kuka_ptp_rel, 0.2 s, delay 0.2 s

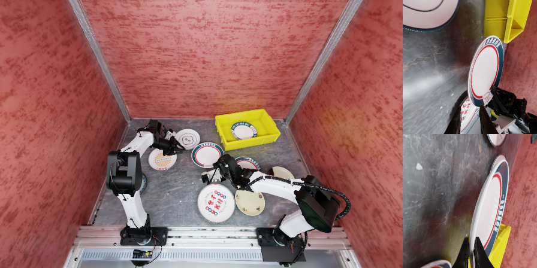R joints 48 89 47 1 13 -76, 309 -23 108, 66 39 -64, 56 31 77, 5. L joints -2 109 82 -50 52 -18, 383 156 136, 10 -79 -60, 11 -59 80, 22. Camera -121 59 889, 64 -1 -77, 0 -100 1

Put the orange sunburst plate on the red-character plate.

R: PTP_REL {A1 -2.51, A2 0.94, A3 5.08, A4 -4.51, A5 0.86, A6 1.23}
R: GRIP(0.0)
L: PTP_REL {A1 -0.34, A2 -4.71, A3 -6.95, A4 6.00, A5 -4.84, A6 -6.94}
L: GRIP(22.3)
